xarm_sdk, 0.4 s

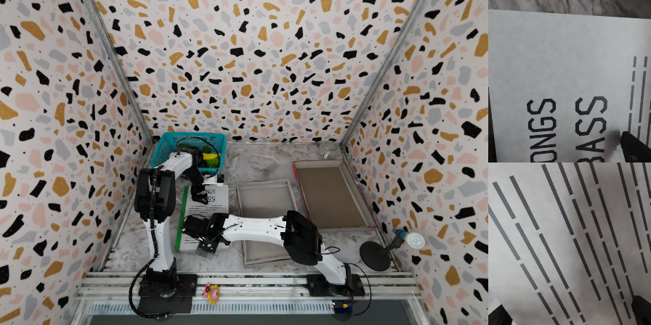R 161 167 45, 29 18 -94, 92 -33 22, 103. L 365 206 48, -10 -31 -94, -99 -6 13, 104. Camera -136 54 862, 65 -2 -76, 0 -100 2
right.set_servo_cartesian([161.0, 166.6, 45.1, 166.9, -15.4, 73.5])
right.set_gripper_position(837)
left.set_servo_cartesian([365.5, 205.8, 47.7, 172.4, -17.7, -84.4])
left.set_gripper_position(847)

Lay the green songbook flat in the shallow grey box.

right.set_servo_cartesian([173.9, 158.0, 74.3, 165.0, -16.9, 72.7])
right.set_gripper_position(840)
left.set_servo_cartesian([344.3, 188.9, 82.7, 167.1, -18.7, -83.2])
left.set_gripper_position(846)
